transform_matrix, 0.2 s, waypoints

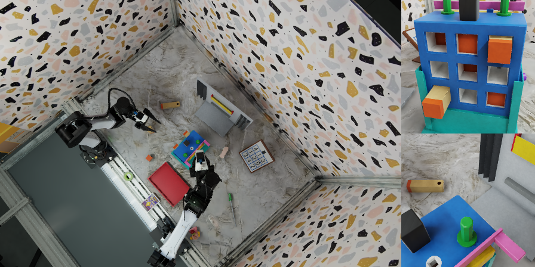R 352 -93 276, 48 74 -47, 84 -55 0, 28. L 288 152 173, 35 -94 -4, -94 -35 0, 43. Camera 289 -169 1508, 10 12 -99, 76 -65 0
right matrix: 0.258 0.838 0.481 0.352 0.394 -0.546 0.739 -0.093 0.882 -0.001 -0.471 0.276; gripper: 0.028
left matrix: 0.016 -0.937 0.348 0.288 -0.033 -0.349 -0.937 0.152 0.999 0.003 -0.037 0.173; gripper: 0.043

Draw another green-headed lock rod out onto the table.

right matrix: 0.260 0.835 0.485 0.373 0.398 -0.550 0.734 -0.066 0.879 0.002 -0.476 0.264
left matrix: 0.018 -0.936 0.351 0.288 -0.035 -0.352 -0.936 0.152 0.999 0.005 -0.039 0.172; gripper: 0.044
